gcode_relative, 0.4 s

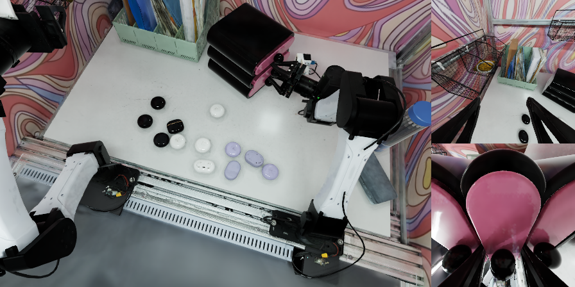R 446 -104 95, 26 96 1, 1 1 -100, 50. L 198 362 386, 93 23 -27, 24 -97 0, 71. Camera -96 -66 696, 38 10 -92, 28 -96 0

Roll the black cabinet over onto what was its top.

T1 G91 G1 X0.2 Y-0.8 Z0.9 A0.0 B0.0 C0.2 S38.5
T2 G91 G1 X0.0 Y0.0 Z0.0 A0.0 B0.0 C0.0 S71.7
